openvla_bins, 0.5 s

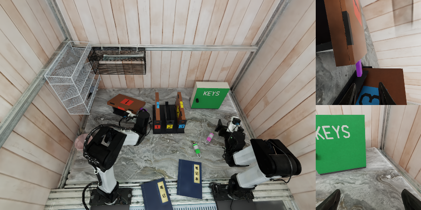R 421 107 886, 24 -66 71, 97 20 -14, 93. L -94 48 940, -4 -50 86, 30 -83 -47, 33. Camera 878, 1 -62 -78

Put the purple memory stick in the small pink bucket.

128 128 128 128 128 128 255 129 135 138 128 136 118 88
